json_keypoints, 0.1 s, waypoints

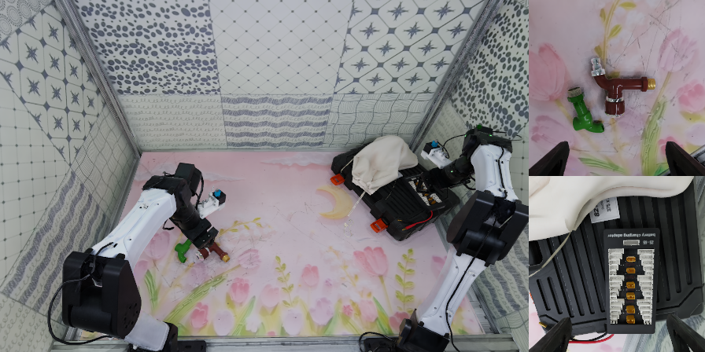R 435 -482 150, 27 11 -96, 30 -95 -3, 87. L 284 235 138, 10 -12 -99, -70 -71 1, 86. Camera -126 59 883, 64 -1 -77, -2 -100 0
{"right": {"points": [403.0, -495.6, 265.3, 419.2, -431.4, 151.9, 450.7, -533.1, 148.9]}, "left": {"points": [271.7, 249.1, 256.3, 246.6, 197.3, 138.4, 321.3, 272.8, 137.1]}}

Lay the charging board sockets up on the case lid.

{"right": {"points": [394.2, -488.0, 291.9, 412.1, -425.1, 178.0, 444.0, -527.2, 176.8]}, "left": {"points": [272.2, 249.2, 256.3, 245.7, 197.6, 138.4, 321.5, 273.1, 136.9]}}
